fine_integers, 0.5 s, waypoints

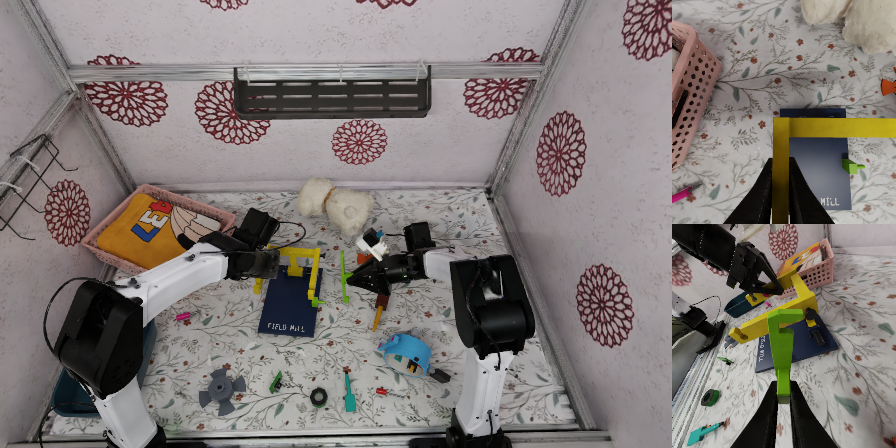R 363 -102 106, 4 94 -35, 89 -19 -41, 10. L 398 114 120, 50 -6 -86, -12 -99 0, 12. Camera -136 -55 900, 65 -1 -76, -2 -100 0
36287,-10201,10615,-17270,-10235,-7600,1041,39776,11372,12004,29996,-1849,8095,1198

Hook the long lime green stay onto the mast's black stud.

36785,-9115,8851,-15871,-10196,-8155,0,39795,11371,11974,29990,-1856,8115,0
